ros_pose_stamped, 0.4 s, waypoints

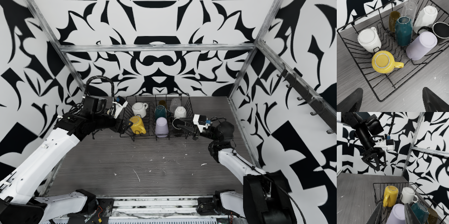R 296 -121 288, 31 94 11, 91 -33 25, 33. L 336 154 254, 57 -38 -73, -55 -84 0, 84. Camera -52 -56 802, 62 -1 -78, -1 -100 1
right_pose: {position: {x: 0.2960, y: -0.1206, z: 0.2879}, orientation: {x: -0.484, y: -0.457, z: -0.655, w: 0.357}}
right_gripper: {position: 0.0327}
left_pose: {position: {x: 0.3358, y: 0.1542, z: 0.2541}, orientation: {x: 0.891, y: -0.266, z: 0.353, w: 0.107}}
left_gripper: {position: 0.0839}

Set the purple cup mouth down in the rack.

right_pose: {position: {x: 0.2957, y: -0.1205, z: 0.2879}, orientation: {x: -0.484, y: -0.458, z: -0.655, w: 0.357}}
right_gripper: {position: 0.0335}
left_pose: {position: {x: 0.3368, y: 0.1528, z: 0.2565}, orientation: {x: 0.887, y: -0.272, z: 0.356, w: 0.109}}
left_gripper: {position: 0.0835}
